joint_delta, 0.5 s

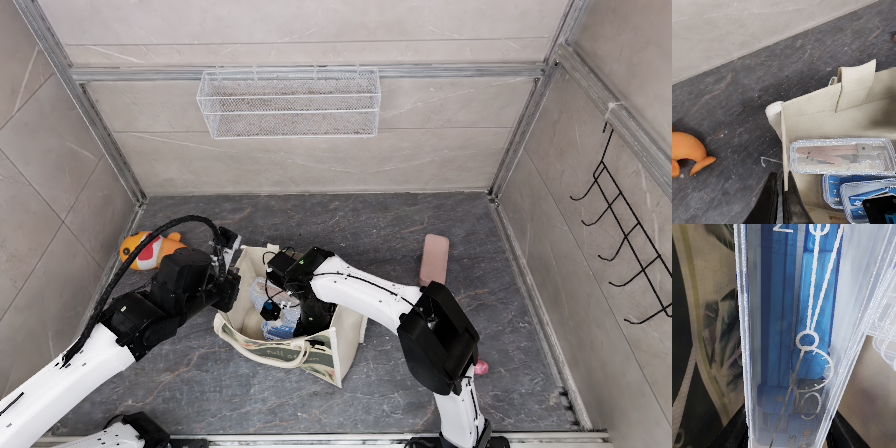R joints 51 112 91 -72 -5 -25, 209 -16 97, -11 1 -99, 96 -24 -11, 52. L joints -33 59 52 -30 -13 0, 294 153 235, 76 -24 -61, -39 -91 -13, 3. Camera -130 -61 886, 65 0 -76, 0 -100 -1

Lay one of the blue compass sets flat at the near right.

R486473618401419431493 L500500500500500500497
